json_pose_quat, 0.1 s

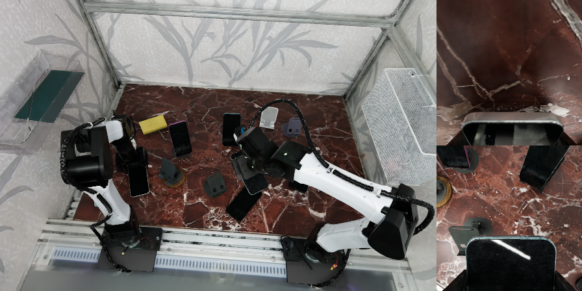R 223 -58 192, 46 28 -84, 52 -85 0, 71. L 258 353 18, -7 -8 -99, 33 -94 5, 71. Camera -179 12 898, 55 3 -84, 7 -100 1
{"right": {"position": [0.223, -0.058, 0.192], "rotation": [0.074, -0.924, -0.262, -0.269], "gripper": 0.071}, "left": {"position": [0.258, 0.353, 0.018], "rotation": [0.032, 0.984, 0.168, -0.041], "gripper": 0.071}}

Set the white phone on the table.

{"right": {"position": [0.223, -0.057, 0.193], "rotation": [0.074, -0.924, -0.261, -0.269], "gripper": 0.031}, "left": {"position": [0.240, 0.356, 0.011], "rotation": [0.018, 0.981, 0.177, -0.072], "gripper": 0.030}}
